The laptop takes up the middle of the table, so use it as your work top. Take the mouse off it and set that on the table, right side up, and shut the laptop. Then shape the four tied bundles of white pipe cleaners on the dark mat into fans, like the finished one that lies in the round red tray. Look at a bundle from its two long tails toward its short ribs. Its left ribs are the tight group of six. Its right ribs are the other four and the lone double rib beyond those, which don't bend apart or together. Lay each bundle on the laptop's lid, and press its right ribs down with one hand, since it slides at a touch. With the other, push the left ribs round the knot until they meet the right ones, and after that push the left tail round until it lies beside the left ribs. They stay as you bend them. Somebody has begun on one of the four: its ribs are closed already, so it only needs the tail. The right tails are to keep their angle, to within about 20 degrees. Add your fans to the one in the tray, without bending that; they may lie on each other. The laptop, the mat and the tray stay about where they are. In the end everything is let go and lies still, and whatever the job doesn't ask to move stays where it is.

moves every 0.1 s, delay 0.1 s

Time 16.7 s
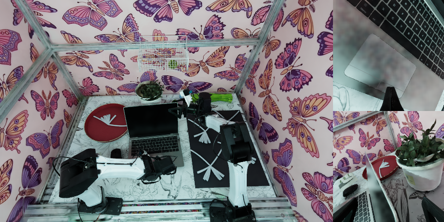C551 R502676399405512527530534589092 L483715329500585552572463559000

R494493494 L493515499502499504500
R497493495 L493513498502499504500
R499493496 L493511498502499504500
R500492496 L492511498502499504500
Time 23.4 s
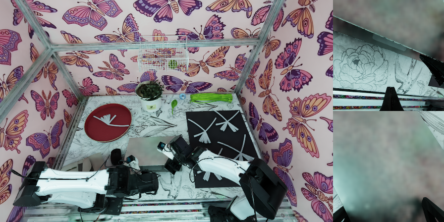C551 R499707333456585530546493589093 L474696305520589540587465535000

R511534485485505490500
R511535485485505492500
R512537485485505493500
R511538484485505494500
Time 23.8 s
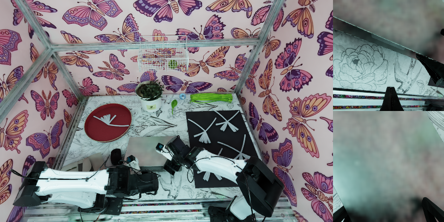C551 R499708333459586530545491589093 L474696304520589540587464534000

R511538484485505494500
R513536484485505494500
R515535484484505494500
R515535484484505494500
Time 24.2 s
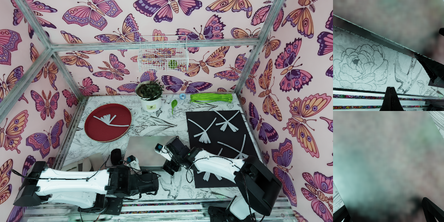C551 R498709333459586530545490589093 L475696304520589540587465534000

R515535484484505494500
R515535484484505494500
R515535484484505494500
R515535484484505494500
R515535484484505494500
R515535484484505494500
R515535484484505494500
R515535484484505494500
R515535484484505494500
R515535484484505494500
R500500500500500500500
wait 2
R502502501
R502498494498502498500
R502495487496502496500
R503486486491504491500
R503477487487505487500
R506475494485507485495
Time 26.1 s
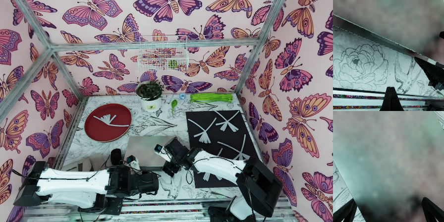C551 R497706331463589528546492588093 L475696304520589540587465535000

R514485495483507482495
R520504491480507478490
R522513489479507477490
R518517490481506479490
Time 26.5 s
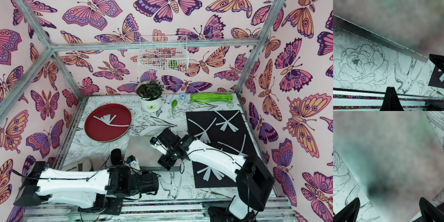C551 R496698332474595519550497586083 L475696304520589541587465535000

R516517491483506481490
R514521492488504486490
R512525492491503490490
R510530493494502493490
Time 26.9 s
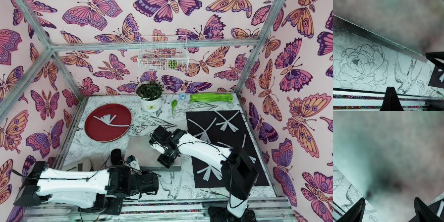C551 R498702331488599508554500584068 L475696304520589541587465535000

R509534493496501494490
R507531495496501495490
R507531496497500495490
R506529497497500496490
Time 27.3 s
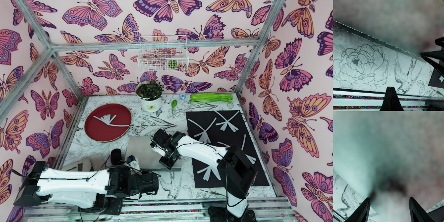C551 R499708330489599506555501583053 L475696304520589541587465535000

R506528497497500496490
R506527497497500495490
R506524497497500495490
R506523497497500495490
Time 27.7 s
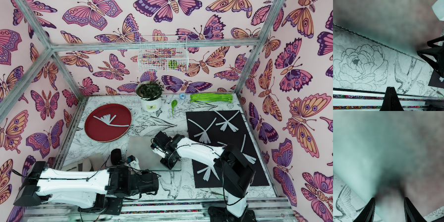C551 R499713329489599506555501583039 L474696304520589541587465535000

R507523497497500495491
R507523496497500495495
R507523496497500495500
R507519496497500495500
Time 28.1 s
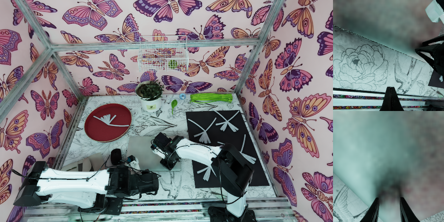C551 R498715330489599506556501583029 L475696304520589541587465535000

R507517496497500495500
R507515496497500495500
R507515496497500495500
R507515496497500495500
R507515496497500495500
R507514496497500495500
R507514496497500495500
R507514496497500495500
R507514496497500495500
R507514496497500495500
R507514496497500495500
R507514496497500495500
R507514496497500495500
R507514496497500495500
R507514496497500495500
R507504496497500495500
R507494496497500495500
R508478496497500495500
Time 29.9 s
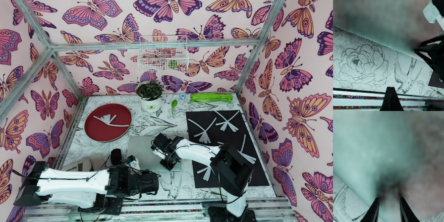C551 R499716330489599506556501583029 L475696304520589541587465535000

R507462496497500496500
R513463499498502498500
R521468501499504499500
R536475500499505499500
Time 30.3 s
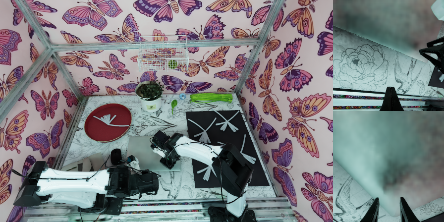C551 R500711329493600504556501583029 L475696304520589541587465535000

R545480501499506499500
R549484500499505500500
R547485500500504500500
R545486500500502501500
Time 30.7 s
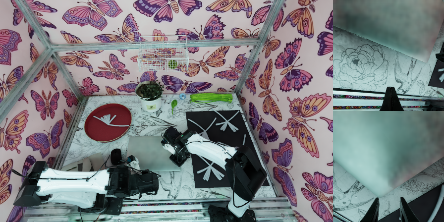C551 R514708331495600504564500577029 L475696304520589541587465535000

R544487501501502501500
R544490501500501501500
R543492501500501501500
R541494501500501501500
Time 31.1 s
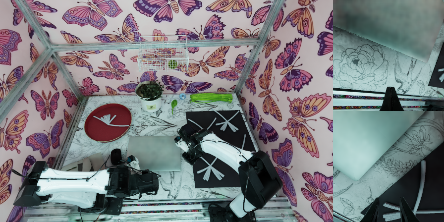C551 R529707333496600505570500571029 L475696304520589541587465535000

R536495499
R526494499501498502500
R519494500501498503500
R515494501502498503500
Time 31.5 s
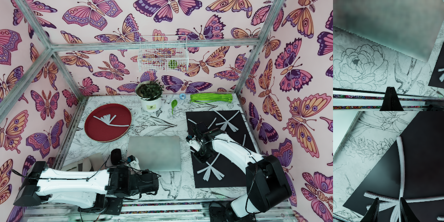C551 R542708334497600504574499568029 L475696304520589541587465535000

R513494501502498503500
R512494501502498503500
R507493501502498503500
R505493501502498503500
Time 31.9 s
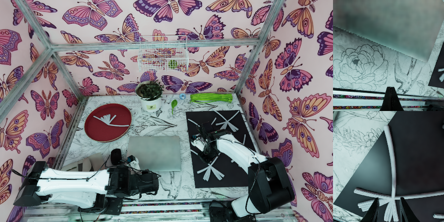C551 R548709334498600504575499566029 L475696304520589541587465535000

R504493500501499503500
R505493500501499503500
R505493500501499503500
R505494499501500503500
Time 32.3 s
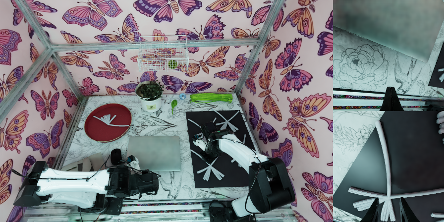C551 R550709335498600504576499565029 L475696304520589541587465535000

R502493499502499503500
R499492499502498503500
R497491499502497503500
R497491500502497503500
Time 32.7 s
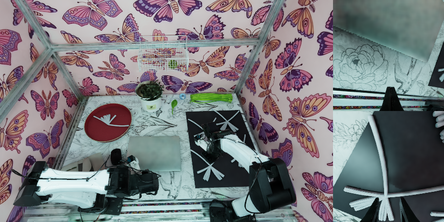C551 R552710334498600504577499564029 L475696304520589541587465535000

R497492499502498503500
R497492499502498503500
R497493499501498503500
R498496499
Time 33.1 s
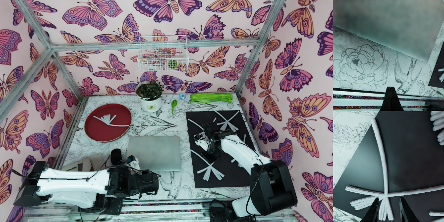C551 R551708335496600506576499565029 L475696304520589541587465535000

R499499498
hold
hold
hold
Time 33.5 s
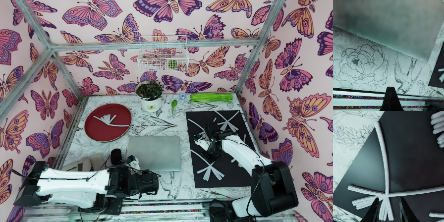C551 R551708335495600506575500566029 L475696304520589541587465535000

hold
hold
hold
R500499502
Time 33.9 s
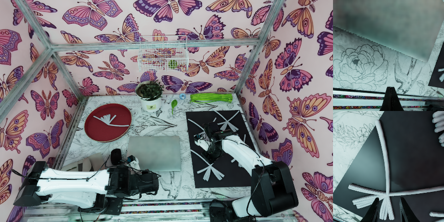C551 R551708334495600506575500566029 L475696304520589541587465535000

R498512501
R497524500
R498533499
R499537499
R498529502
R497521505
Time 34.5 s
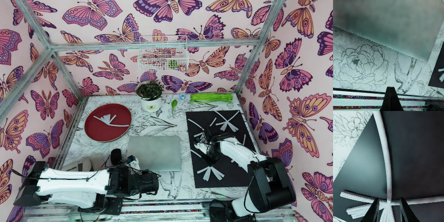C551 R551716333495600504575501566029 L475696304520589541587465535000

R497513505502500500495
R498509503501500500495
R499508500500500500493
R499508499499500500493
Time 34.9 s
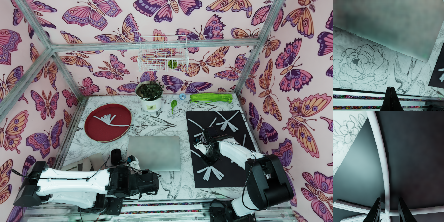C551 R551718334495600506575500566023 L475696304520589541587465535000

R499508498499500500493
R499508497499500500493
R499506497499500500493
R499504498499500500494
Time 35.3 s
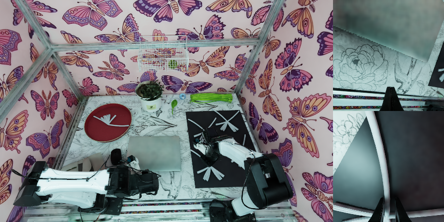C551 R551719334495600506575500566013 L475696304520589541587465535000

R499503498499500500495
R499503498499501500495
R500503498499501499495
R500503498
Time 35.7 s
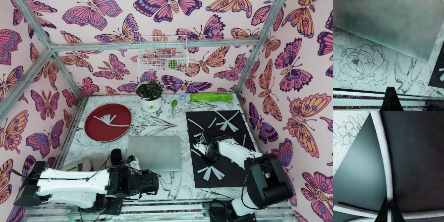C551 R551719334494600506575500566004 L475696304520589541587465535000

R500503498
R500503498
R500491498499500500506
R501478498
R501461498
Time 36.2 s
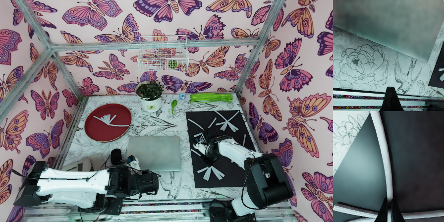C551 R551719334495600506575500566004 L475696304520589541587465535000

R500444500
R499452501
R500468498
R502486492
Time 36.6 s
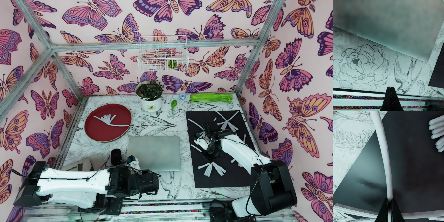C551 R550708336494600508575499566004 L475696304520589541587465535000

R502492493
R501491497
R500491500
R499491502
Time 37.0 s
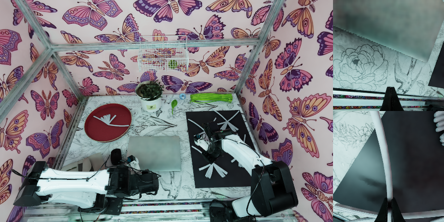C551 R551707334495600504575501566004 L475696304520589541587465535000

R499491503
R499493503
R500497502
hold
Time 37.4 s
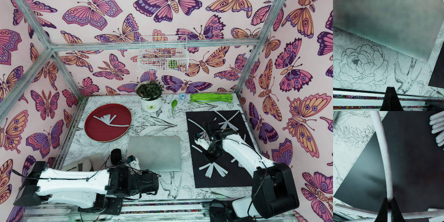C551 R551705334494600506575500566004 L475696304520589541587465535000

hold
hold
R487501504500501500500
R474501507500502500500
R463502510499503500500
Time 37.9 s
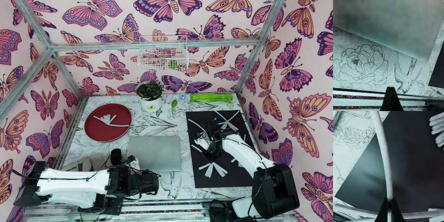C551 R549704334494600506575501566004 L475696304520589541587465535000

R462505512499505499500
R464506512499507499500
R465506512499507498500
R465506514500507498500
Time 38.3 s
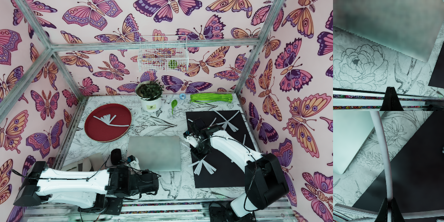C551 R535704337493600505575502566004 L475696304520589541587465535000

R465506514500507498500
R466507512500507498500
R467507512500507497500
R467507512500506497500
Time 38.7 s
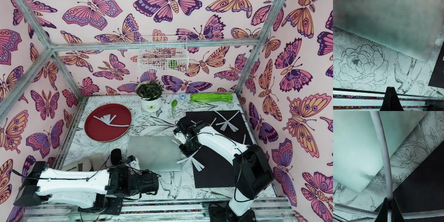C551 R522704341491599506577503564004 L475696304520589541587465535000

R467508512499506496500
R467508511499506496500
R467509511499506496500
R468509510499506496500
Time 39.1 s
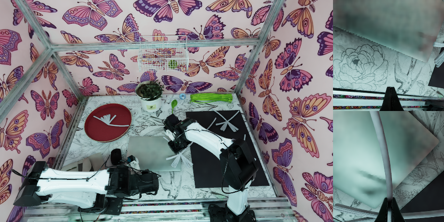C551 R508704345491599506579503561004 L475696304520589541587465535000

R469510510499506496500
R469510510499506495500
R469511510499506495500
R472513509499505495500
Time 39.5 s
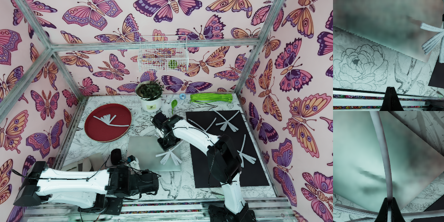C551 R495704349491599506581504558004 L475696304520589541587465535000

R476516507499505495500
R486521504499504494500
R493525503499503494500
R500530502499503494500
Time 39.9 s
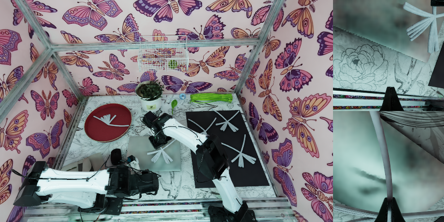C551 R485705352491599506583504556004 L475696304520589541587465535000

R503532502500502495500
R502530503501502496500
R503529503501501497500
R502525503501501497500
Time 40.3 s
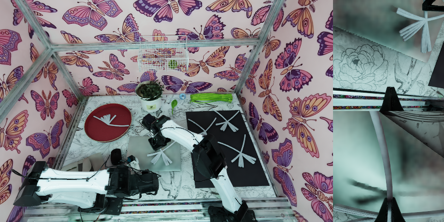C551 R485710351493600505584504554004 L475696304520589541587465535000

R502523503501500496500
R503521503501500496516 L501500506497505498500
R503520502500500496516 L501500512495509496500
R504503502500500496511 L501501518493513494500
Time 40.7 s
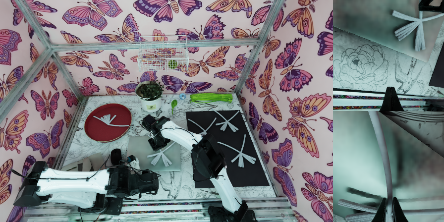C551 R485712352492600505584504554014 L474696305520589540587465534000

R504488501500500496500 L502503518493516493500
R504478502500500496500 L505505513493517494500
R508485499500509496495 L509506514492520493500
R515497493497517495495 L510506517492522492500
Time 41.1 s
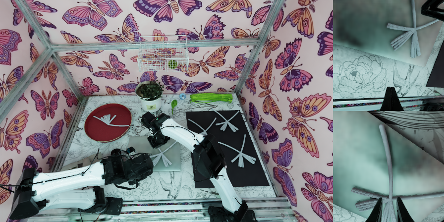C551 R484705353491599506584504554019 L473696313527591532588463530000

R523505487496524495493 L510507521491523491500
R526503486496527495494 L511509520491524490500
R527499487498529497495 L513508520491525489500
R524494491500530499495 L516504521492526487500
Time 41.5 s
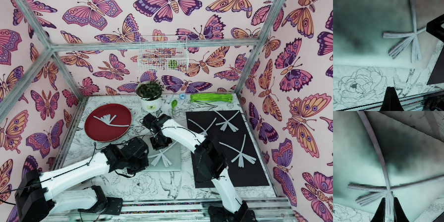C551 R489707348496600501593503536009 L471700322533592518590463523000

R524497491500531499495 L518500524494526485500
R522500493501531499500 L518499526495525483500
R522504495501531499500 L516500525495524483500
R520505495501529499500 L515501522495522485500
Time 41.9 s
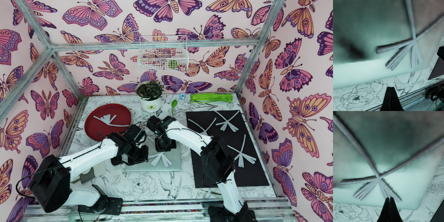C551 R495705343498600499600502509000 L472704330542591501590458512000

R516504498501523500500 L513499515497518486500
R513503499502521500500 L511498510497516487500
R511503500502519500500 L508498507496514489500
R510503499501517500500 L507498508496512490500
